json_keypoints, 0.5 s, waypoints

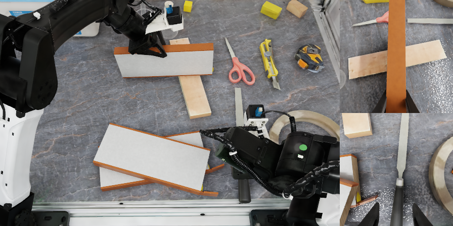R 141 -197 79, 51 -1 -86, 0 -100 1, 44. L 425 -5 115, -1 -64 -77, -100 3 -1, 22. Camera -119 -8 727, 50 -2 -87, -1 -100 2
{"right": {"points": [79.6, -195.7, 182.6, 140.9, -164.6, 79.1, 141.0, -228.9, 79.9]}, "left": {"points": [426.0, 71.9, 207.3, 403.8, -3.9, 114.5, 445.8, -5.2, 115.1]}}

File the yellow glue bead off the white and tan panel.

{"right": {"points": [73.4, -193.1, 150.1, 150.2, -167.0, 56.0, 144.8, -231.2, 55.8]}, "left": {"points": [423.1, 75.0, 184.7, 407.7, 5.1, 87.8, 427.7, 4.8, 86.9]}}
